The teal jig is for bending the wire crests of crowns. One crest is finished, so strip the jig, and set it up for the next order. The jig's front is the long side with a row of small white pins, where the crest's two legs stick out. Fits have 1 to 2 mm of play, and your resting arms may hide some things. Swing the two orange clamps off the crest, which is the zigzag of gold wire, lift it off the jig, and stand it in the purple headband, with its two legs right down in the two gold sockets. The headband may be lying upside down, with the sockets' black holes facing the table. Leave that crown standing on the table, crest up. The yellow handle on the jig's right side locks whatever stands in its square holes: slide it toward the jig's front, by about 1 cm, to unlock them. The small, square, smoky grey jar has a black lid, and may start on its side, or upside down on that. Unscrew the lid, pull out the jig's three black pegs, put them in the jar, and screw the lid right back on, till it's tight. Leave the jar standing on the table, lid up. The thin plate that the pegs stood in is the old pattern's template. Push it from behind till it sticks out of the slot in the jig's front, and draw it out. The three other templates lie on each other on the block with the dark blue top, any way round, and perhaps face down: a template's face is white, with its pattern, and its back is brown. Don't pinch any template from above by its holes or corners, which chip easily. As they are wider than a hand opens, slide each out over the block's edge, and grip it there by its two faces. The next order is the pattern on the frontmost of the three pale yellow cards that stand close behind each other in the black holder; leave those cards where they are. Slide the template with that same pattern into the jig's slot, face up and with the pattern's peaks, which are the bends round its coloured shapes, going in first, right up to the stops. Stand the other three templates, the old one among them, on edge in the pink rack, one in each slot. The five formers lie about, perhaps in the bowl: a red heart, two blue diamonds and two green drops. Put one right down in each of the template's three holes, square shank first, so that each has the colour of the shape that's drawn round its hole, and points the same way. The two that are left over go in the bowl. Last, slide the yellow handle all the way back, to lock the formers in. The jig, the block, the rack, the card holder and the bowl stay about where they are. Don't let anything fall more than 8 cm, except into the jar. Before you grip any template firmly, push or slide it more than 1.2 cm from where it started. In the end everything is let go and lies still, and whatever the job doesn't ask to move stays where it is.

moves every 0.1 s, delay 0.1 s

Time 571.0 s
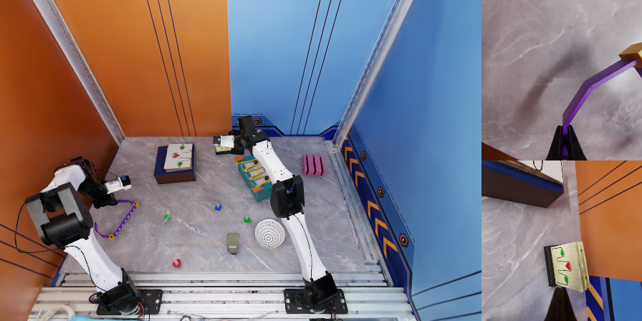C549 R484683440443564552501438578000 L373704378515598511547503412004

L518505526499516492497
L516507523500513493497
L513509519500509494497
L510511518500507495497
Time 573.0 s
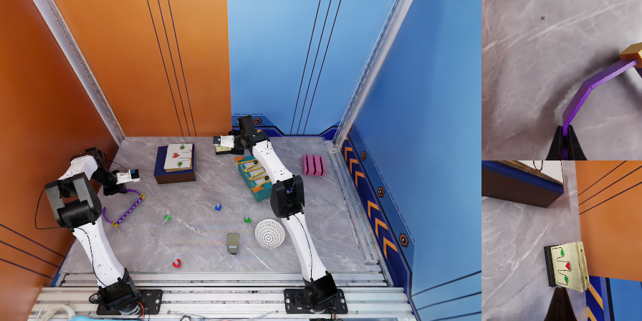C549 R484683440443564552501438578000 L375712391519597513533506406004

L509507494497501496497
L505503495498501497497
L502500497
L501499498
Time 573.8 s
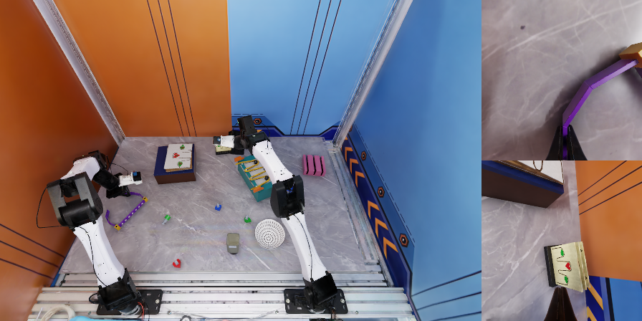C549 R484683440443564552501438578000 L377714390523597509531502405004

hold
R504497500497507503534 L499500501500499501521
R507495500494515506534 L499500501500499501521
R511493496490521508521 L501500495498500500515
R514478494491525509500 L503500490495500499500
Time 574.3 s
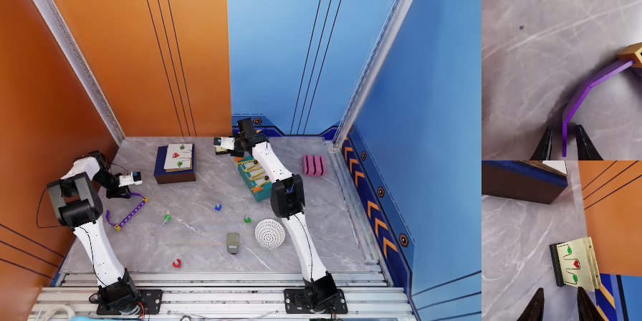C549 R486688440446567551510445583033 L377714390523597509531501405023

R516469492492526509500 L499488491496500499500
R516470490492527509500 L494476495499499500500
R515472489492527509500 L490468501
R514473488491527509500 L488464505504499503500
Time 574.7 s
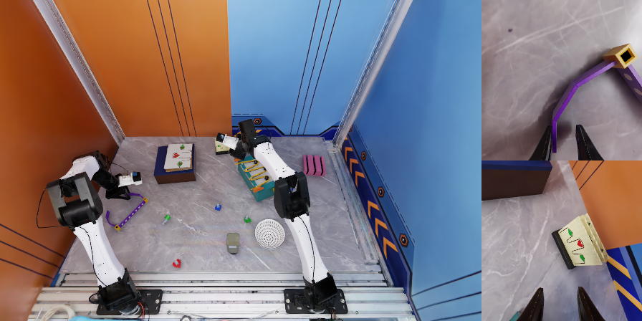C549 R491686436454571554534458584033 L378711388525597505531497405023

R514475488491527509500 L490472504504499503500
R515477486490528508500 L494481501503500502500
R517480482488528508500 L496485501502500502500
R517481481488528508500 L495485503503500502500
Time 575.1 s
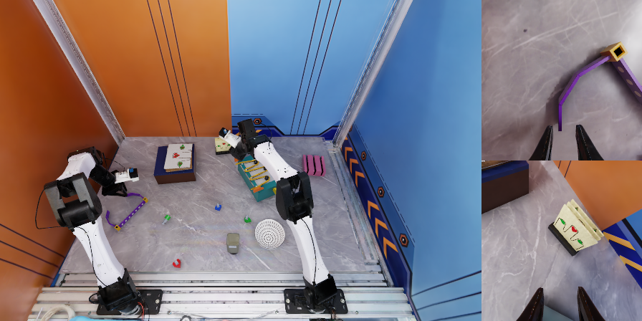C549 R494684433463574556560473575033 L377707388525597505532497405023

R518483480488527507500 L495486504504500503500
R518484479487527507500 L494487504504500503500
R518485479487527507500 L495488504504500503500
R518485478487528507500 L495488504504500503500
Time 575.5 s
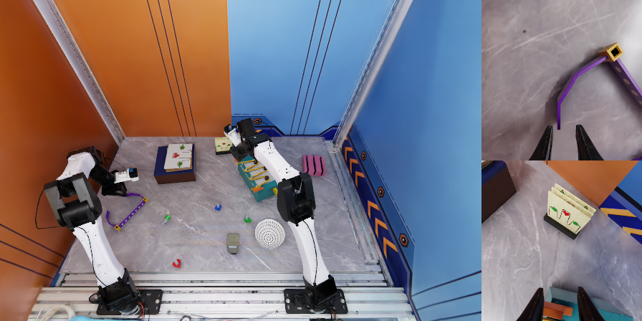C549 R498684429471579553579489560033 L376706388525597506532498405023

R518483478488528507500 L496489503503500502500
R518480478488527507500 L497493503
R518477480489527507500 L498498501
R517475481490526507500 L500502499
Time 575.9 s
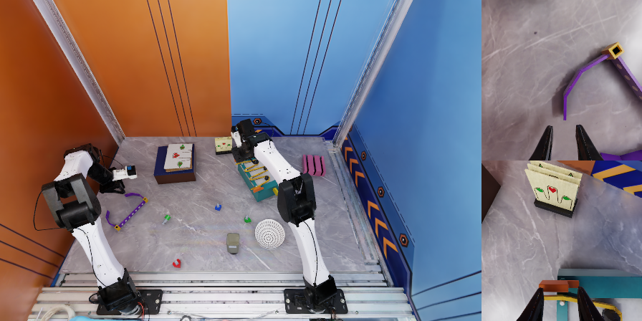C549 R501685424477585548591501542033 L375703389523597509532502405023

R517476481491526506500 L500503498
R518480480490526506500 L500503498
R518481480489526506500 L500503498
R517479481490525506500 L500503498
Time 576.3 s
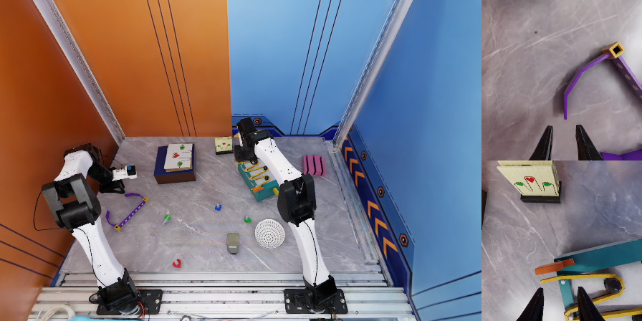C549 R504682419481589542598514516033 L375703389523597509532502405023

R517481481490525506500 L501503498
R517489480488525506500 L501503499
R518493479487525505500 L501502499
R519493481487525506500 L501502499
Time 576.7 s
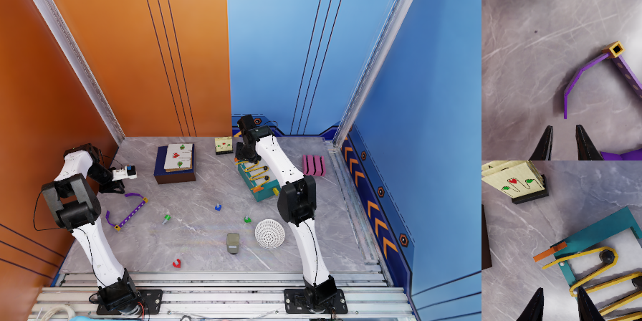C549 R507679415483591537597522491033 L375703389523597509532501405023

R519496482486525506500 L501502499
R518500481485525506500 L501502499
R517504481484525506500 L500502499
R515509480483524506500 L501502499
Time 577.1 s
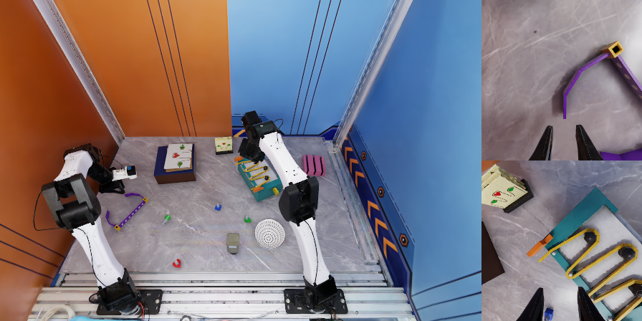C549 R511676412483593532590528466033 L375703389523597509532501405023

R515511481483524506500 L501502499
R515510482483523506500 L500502499
R515508482484523506500 L500502499
R514508482484523506500 L501502499
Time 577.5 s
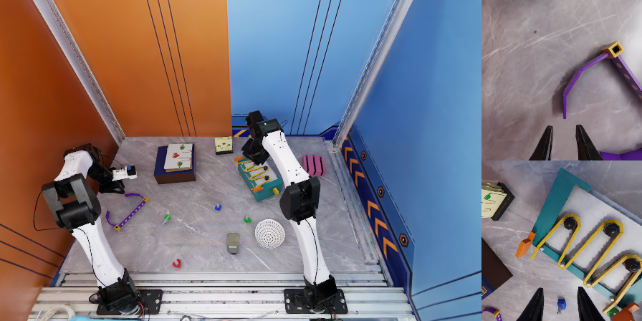C549 R514677409482595525579529446033 L375703389523597509532501405023

R514509481483523506500 L500502499
R514509481483523506500
R514509482484522506500
R514509484485521506500
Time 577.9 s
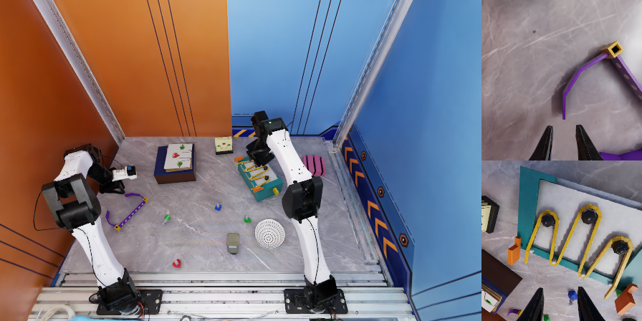C549 R517678407478596518562528426033 L375703389523597509532501405023

R515512483486519505500
R514510484489516504500
R511503486493511502500
R506493491498506501500
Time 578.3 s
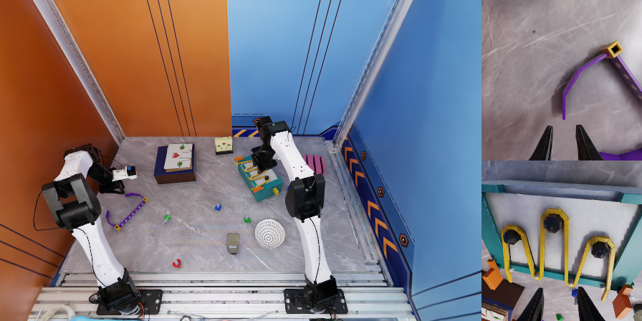C549 R521686403477597508546518413033 L375703389523597509532501405023

R503489492
R503492490500501500500
R503496489
R502497490498500499500
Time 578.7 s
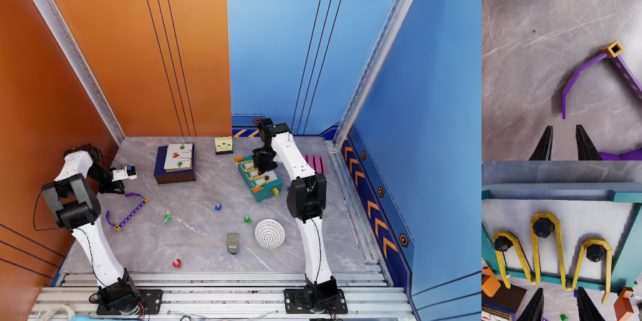C549 R520687403476597508544519412033 L375703389523597509532501405023

R502495490
R503493490
R503493491
R504493490
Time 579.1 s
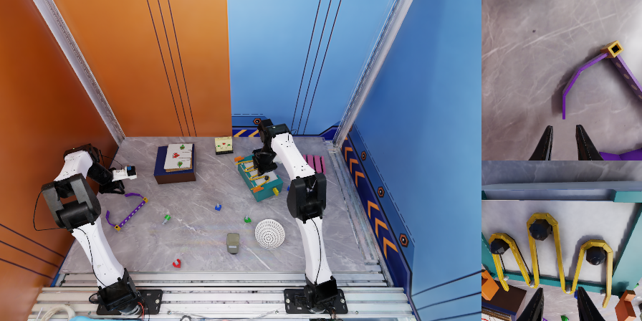C549 R520688403476597508543518412033 L375703389523597509532501405023

R504493490
R504493490
R503492491
R503492493
R503495495
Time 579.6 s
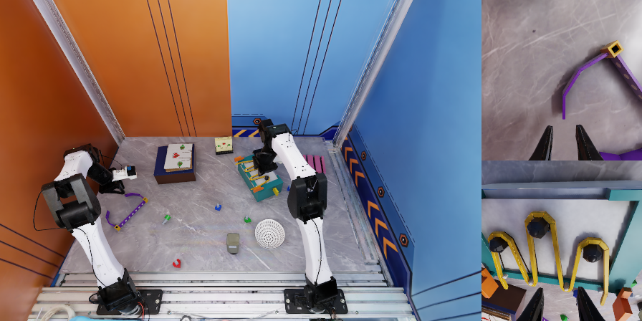C549 R521686402476597509543519412033 L375703389523597509532501405023

R502500497
R502503498
R501503499
R501502500
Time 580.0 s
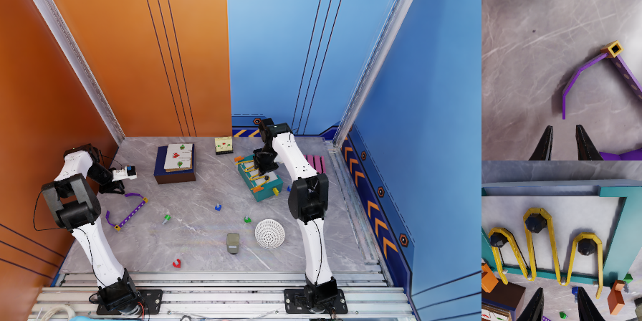C549 R521686401476597507543517412033 L375703389523597509532501405023

hold
hold
R498508503500499502500
R496513504500499503500
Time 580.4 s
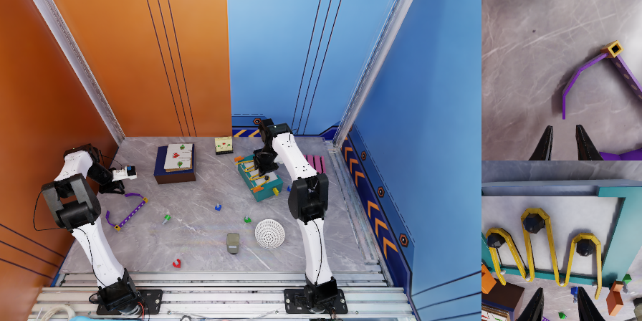C549 R521686401476597507544517412033 L375703389523597509532501405023

R495517504500499503500
R494513506501499504500
R493510507502499504500
R493508506502499504500
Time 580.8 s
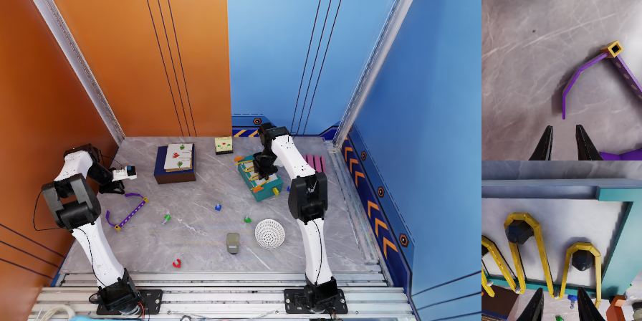C549 R521691401475597505545516412033 L375703389523597509532501405023

R494509504
R494508503
R494507503501500502500
R495506503
